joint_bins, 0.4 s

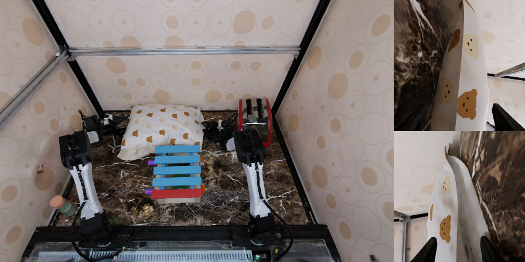R joints 10 143 81 46 -32 83, 582 -110 37, 71 66 -24, -20 -13 -97, 55. L joints 21 148 102 13 70 -61, 587 354 63, 60 -78 -19, 14 -12 98, 80. Camera -151 -56 866, 64 -1 -76, -1 -100 0

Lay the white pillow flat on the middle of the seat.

128 128 128 128 128 128 149 128 128 127 128 128 128 214
